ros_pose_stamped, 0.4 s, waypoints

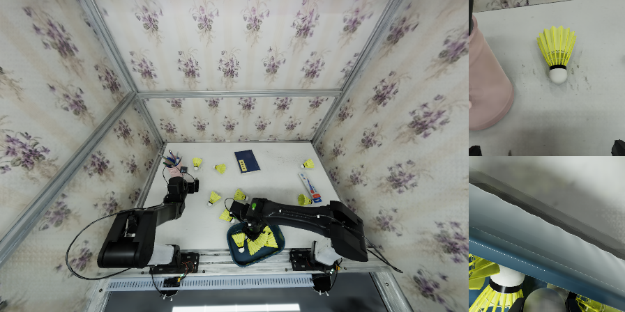R 111 -45 51, -4 -6 -100, 73 -69 1, 26. L 380 300 78, 88 2 -47, -2 -100 -9, 89. Camera -58 53 791, 65 -2 -76, -2 -100 1
right_pose: {position: {x: 0.1108, y: -0.0450, z: 0.0512}, orientation: {x: 0.918, y: 0.396, z: -0.030, w: 0.017}}
right_gripper: {position: 0.0264}
left_pose: {position: {x: 0.3796, y: 0.2998, z: 0.0775}, orientation: {x: -0.856, y: 0.035, z: -0.514, w: 0.034}}
left_gripper: {position: 0.0894}

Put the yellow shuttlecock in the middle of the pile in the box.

right_pose: {position: {x: 0.1109, y: -0.0446, z: 0.0536}, orientation: {x: 0.918, y: 0.395, z: -0.028, w: 0.015}}
right_gripper: {position: 0.0159}
left_pose: {position: {x: 0.3797, y: 0.2998, z: 0.0777}, orientation: {x: -0.856, y: 0.035, z: -0.514, w: 0.034}}
